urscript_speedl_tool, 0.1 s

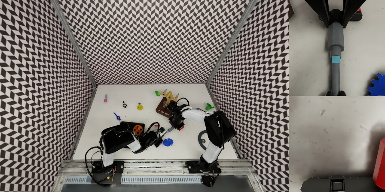R 216 863 387, 0 100 0, 56 0 -83, 21. L 116 865 320, 72 49 48, 56 -1 -83, 8. Camera 881, -1 78 63, 100 2 0

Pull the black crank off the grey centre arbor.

speedl(in_tool([0.004, 0.008, 0.010, -0.06, 0.02, 0.00]), a=5) # right
rq_move(255) # right
speedl(in_tool([-0.025, -0.002, -0.015, 0.00, -0.06, 0.01]), a=5) # left
rq_move(255) # left
